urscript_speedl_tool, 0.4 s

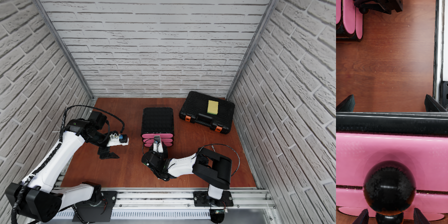R -48 783 386, -7 36 93, 100 -3 9, 49. L -244 682 307, 45 89 4, 4 2 -100, 79. Camera 882, 1 78 63, 100 -1 0

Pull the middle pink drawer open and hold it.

speedl(in_tool([-0.002, 0.002, 0.000, 0.01, -0.01, 0.00]), a=5) # right
rq_move(124) # right
speedl(in_tool([0.000, -0.001, 0.000, 0.00, 0.00, 0.00]), a=5) # left
rq_move(36) # left
